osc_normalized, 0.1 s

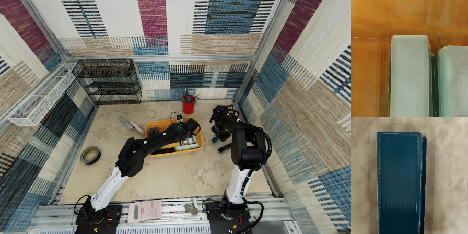R 396 -363 31, 14 -30 -94, -87 -50 3, 61. L 423 -119 39, 59 -8 -81, 12 -98 18, 25. Camera -50 -65 794, 63 0 -78, -2 -100 -1

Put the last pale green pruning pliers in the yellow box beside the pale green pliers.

[-0.001, -0.002, -0.001, 0.000, 0.000, 0.000, -0.30, -0.005, -0.001, -0.001, 0.000, 0.000, 0.000, 1.00]
